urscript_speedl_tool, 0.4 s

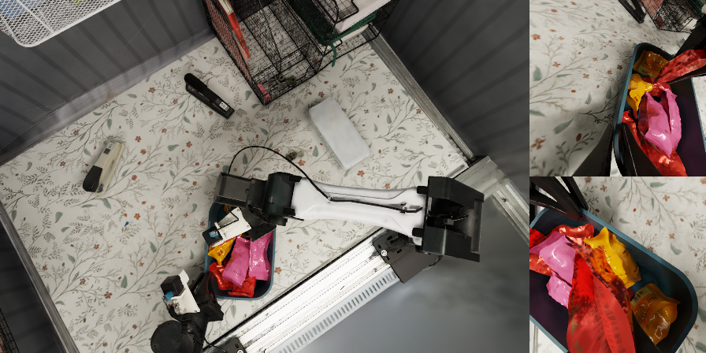R -56 698 -12, -36 87 -33, -53 10 84, 15. L -140 705 -133, 6 66 75, 93 -31 19, 9. Camera 774, 0 99 16, 100 0 0

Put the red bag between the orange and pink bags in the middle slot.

speedl(in_tool([0.042, 0.010, -0.074, -0.07, 0.09, -0.03]), a=5) # right
rq_move(220) # right
speedl(in_tool([0.000, 0.000, 0.000, 0.00, 0.00, 0.00]), a=5) # left
rq_move(239) # left
